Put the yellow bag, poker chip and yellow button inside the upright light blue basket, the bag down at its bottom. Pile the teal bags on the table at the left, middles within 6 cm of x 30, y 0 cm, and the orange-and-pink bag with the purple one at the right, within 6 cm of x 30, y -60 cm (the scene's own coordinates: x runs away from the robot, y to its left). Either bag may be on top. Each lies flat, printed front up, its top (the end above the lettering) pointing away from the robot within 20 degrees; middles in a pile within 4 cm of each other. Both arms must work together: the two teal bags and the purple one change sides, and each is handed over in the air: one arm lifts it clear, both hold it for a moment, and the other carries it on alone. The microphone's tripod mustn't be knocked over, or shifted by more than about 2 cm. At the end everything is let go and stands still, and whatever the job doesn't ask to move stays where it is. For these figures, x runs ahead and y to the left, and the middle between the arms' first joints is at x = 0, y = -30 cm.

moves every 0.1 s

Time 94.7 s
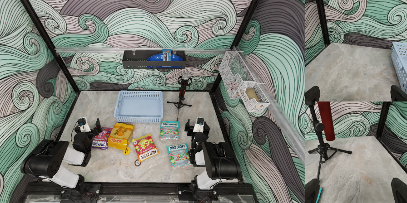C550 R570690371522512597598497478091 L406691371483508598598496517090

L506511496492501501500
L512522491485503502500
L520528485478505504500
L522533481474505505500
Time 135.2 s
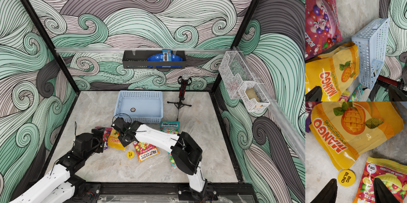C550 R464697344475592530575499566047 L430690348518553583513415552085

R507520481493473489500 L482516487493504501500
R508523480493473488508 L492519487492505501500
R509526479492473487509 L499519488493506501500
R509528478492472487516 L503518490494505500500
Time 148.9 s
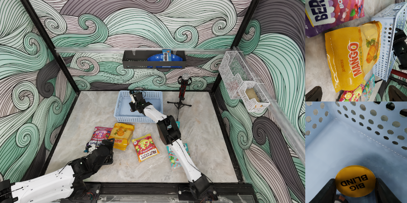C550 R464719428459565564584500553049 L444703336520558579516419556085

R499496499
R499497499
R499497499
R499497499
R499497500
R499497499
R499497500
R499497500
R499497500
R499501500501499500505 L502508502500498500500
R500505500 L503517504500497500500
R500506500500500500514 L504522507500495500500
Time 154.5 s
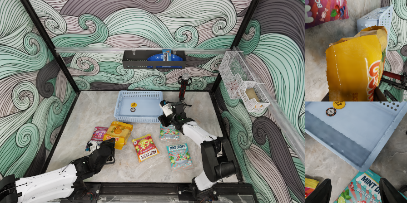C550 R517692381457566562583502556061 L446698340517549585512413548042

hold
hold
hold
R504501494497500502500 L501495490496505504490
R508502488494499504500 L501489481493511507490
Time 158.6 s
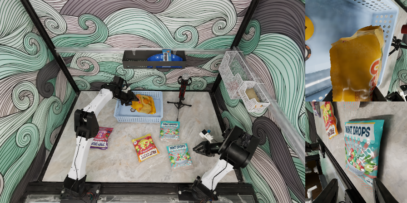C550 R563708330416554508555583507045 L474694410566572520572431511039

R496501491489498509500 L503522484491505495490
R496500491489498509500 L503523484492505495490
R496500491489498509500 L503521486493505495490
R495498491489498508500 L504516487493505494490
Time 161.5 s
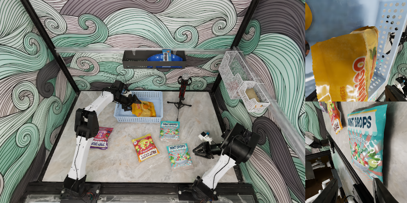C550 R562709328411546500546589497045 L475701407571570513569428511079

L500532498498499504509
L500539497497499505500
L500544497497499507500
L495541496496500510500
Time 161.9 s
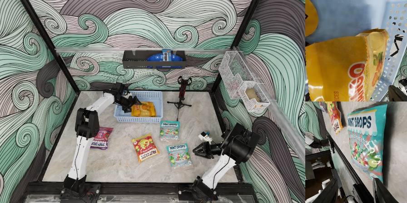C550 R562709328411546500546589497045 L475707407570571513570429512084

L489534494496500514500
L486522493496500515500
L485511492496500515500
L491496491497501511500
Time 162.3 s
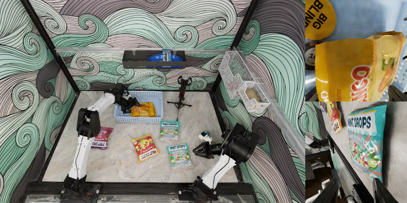C550 R562709328412547500547588497045 L472709408563577512576436513084

L497487489496503507500
L496480485497504504500
L493475484497505501500
L486476478496505500500
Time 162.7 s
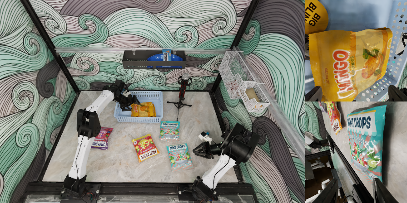C550 R562709328412547500547588497045 L472703406563577510577436510084

L480467478498504498500
L472462477500503497500
L468459475501503497500
L468464472500503497493
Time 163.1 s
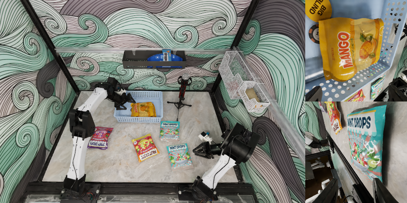C550 R562709328412547500547588497045 L463692402566574509574433508083

L468472470500503497493
L468481466498503497491
L467484466498503497494
L466484467499503497492
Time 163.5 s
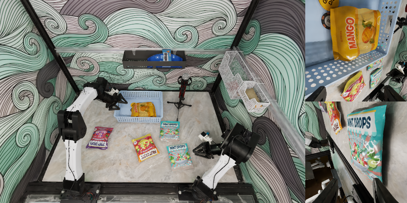C550 R562709328412547500547588497045 L452686396570571509571430507072

L466484466499504496495
L467487465499504496493
L467489463499504496495
L468492462498504496492
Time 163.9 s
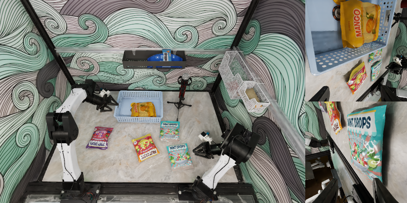C550 R562709328412547500547588497045 L440683390573568510567426505064

L468493461498504496494
L468495461498504496492
L469497460498504495495
L470499460498504495492
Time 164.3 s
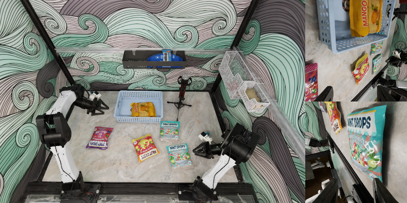C550 R562709328412547500547588497045 L428682382576564510564423504054

L471501460499504495494
L472503460499504495492
L473504460499504495494
L474507461499504495495
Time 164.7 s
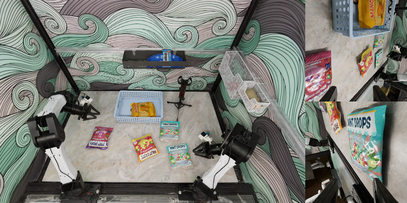C550 R562709328412547500547588497045 L416685375579561511561421503045

L475510462498504495500
L477514463498504494500
L478517465497504494500
L480524466496504493500
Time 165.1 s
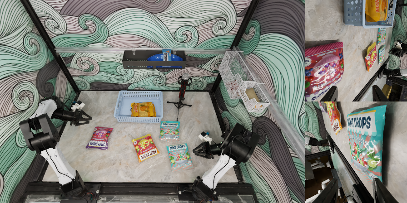C550 R562709328412547500547588497045 L405688368580558514558419499044

L482531468495504492500
L492526472493504493500
L496525474493504493500
L499522476494504494500
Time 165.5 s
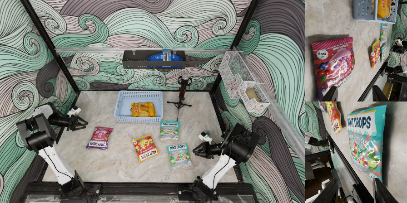C550 R562709328412547500547588497045 L399696364583554514555417497044

L498523476493503494500
L500520479492502494500
L502518481492502495500
L505517482492502495500
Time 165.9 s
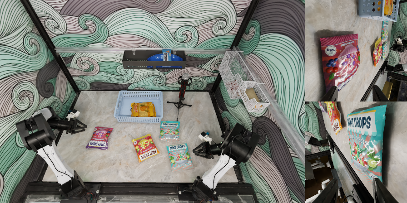C550 R562709328412547500547588497045 L397701362584552514553415497044

L506517482491502495500
L505517482491502494500
L505515483491502494500
L505514482491502495500
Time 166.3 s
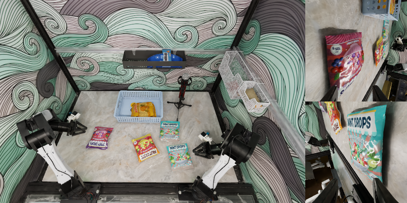C550 R562709328412547500547588497045 L396704361586550513551414498044

L506513482491501495500
L506512482491501495500
L507510484491502495500
L507507485491502495500
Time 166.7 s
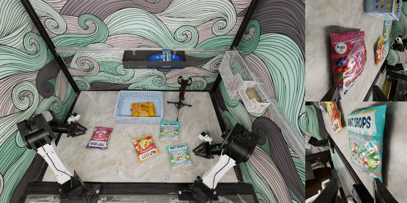C550 R562709328412547500547588497045 L395707360586549513550413499044

L508505485491502496500
L508503485492502496500
L508502485492502496500
L508502485492502496500
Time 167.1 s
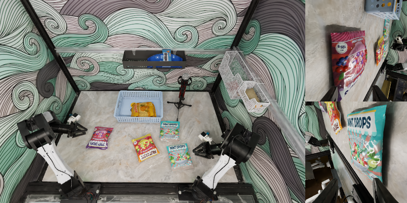C550 R562709328412547500547588497045 L396707360586549513549413499044

L507502486492502496500
L505501489493501497500
L504500492495501498500
L502499495497501499500
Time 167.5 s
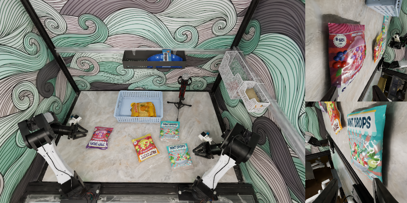C550 R562709328412547500547588497045 L397708357588547509547412504044

L501499498
hold
hold
hold
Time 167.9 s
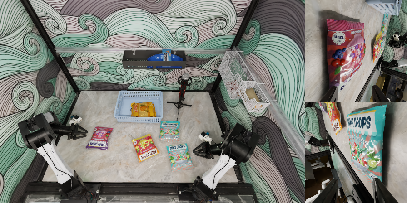C550 R562709328412547500547588497045 L397708356588547508546411505044

hold
L500509503
L501518504
L503525505501501501500
L504527506
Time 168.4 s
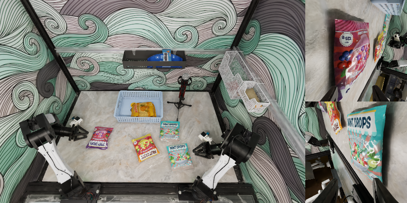C550 R562709328412547500547588497045 L398712356589546507545411506044

L505524506503501502500
L506522506503501502500
L508517506
L510514506
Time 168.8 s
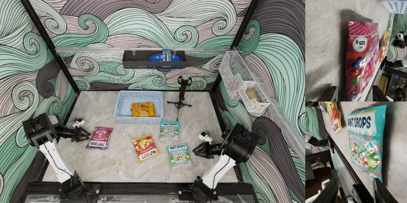C550 R562709328412547500547588497045 L399718356588546506546411504044

L512511506
L513510506
L516508507
L519508508503499502500
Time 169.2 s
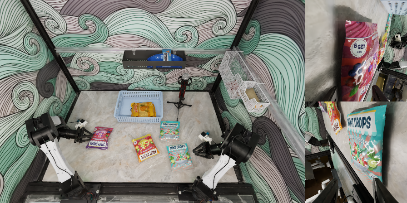C550 R562709328412547500547588497045 L404718356590543507542410507043

L520508509504501504500
L519508510505501506500
L512508509505501507500
L506508508505501507500
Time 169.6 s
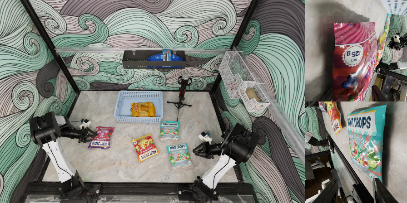C550 R562709328412547500547588497045 L410718357590542506542410509043

L497512508506501506460
L491516507506501506460
L493509506505501505477
L494506505505502505480
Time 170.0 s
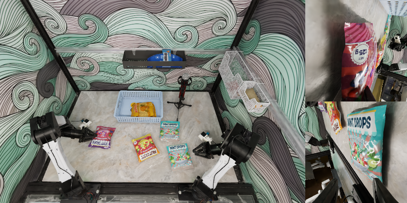C550 R562709328412547500547588497045 L410719357590543507542410508020

L494492505505502505481
L494479505505502505481
L494480505505502505490
L495481505505501505490
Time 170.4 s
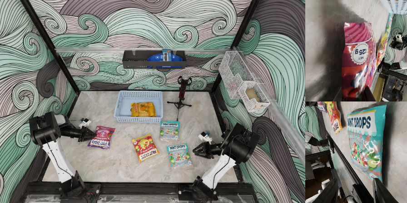C550 R562709328412547500547588497045 L409718357589545505545411507019

L497484505505500503490
L498486505504500502490
L498486505504499502490
L498486505504499502490
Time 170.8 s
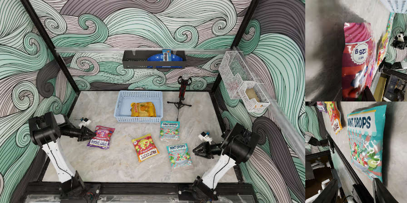C550 R562709328412547500547588497045 L408717357588547505546412505019

L498487505504499501490
L499491504
L500497503
hold
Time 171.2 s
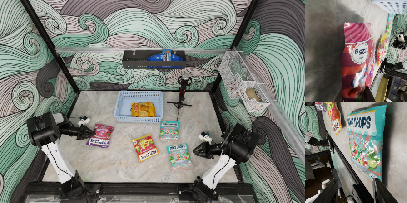C550 R562709328412547500547588497045 L408714358588548506548412503019

hold
L497490497499498498490
L494481492498497498490
L488470491499495498490
L484462492500494498490
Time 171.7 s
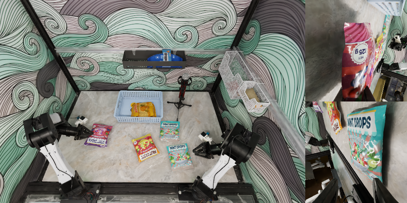C550 R562709328412547500547588497045 L405709357588547509547412506019

L482459497501493498490
L481460502501492497490
L483463511502491497490
L486465519502491496490
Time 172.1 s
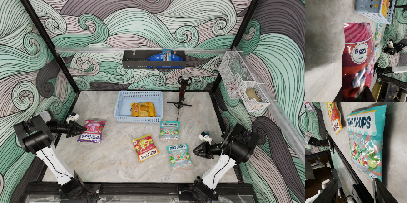C550 R562709328412547500547588497045 L398698358587547517546412508019

L490470529502491496490
L494475535502491496490
L497484540500491494490
L500493543499492493490
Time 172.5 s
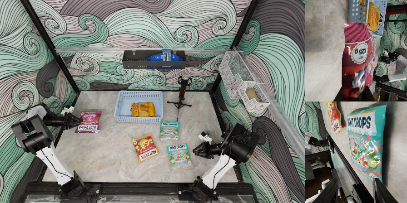C550 R562709328412547500547588497045 L394688369585546527546411507019

L502504546498494493490
L503511548497494493490
L502517549499495494490
L501519550500495495490
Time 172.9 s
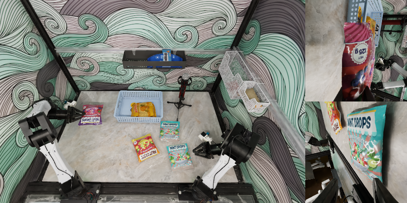C550 R562709328412547500547588497045 L395689382585543530542410511019

L502523549501495495490
L503526548501495495490
L505530547502496495490
L505532547502497496490
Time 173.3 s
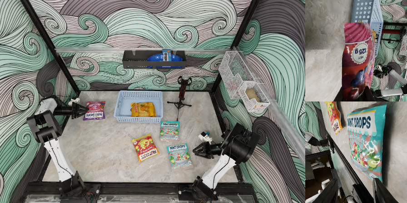C550 R562709328412547500547588497045 L395695394585541532539409514019

L508534544503498496490
L511535541503498496490
L510527530503499497490
L510526524503499497490
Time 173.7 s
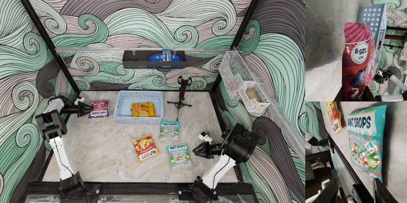C550 R562709328412547500547588497045 L398703402586540533537408516019

L510524520504500497490
L510525518504500496490
L510527515503501496490
L509526512503501497490
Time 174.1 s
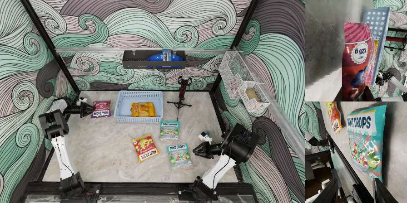C550 R562709328412547500547588497045 L400708405586539533535408517019

L507523511503501498490
L504519510504500498490
L504519509504500498490
L504521508504500498490
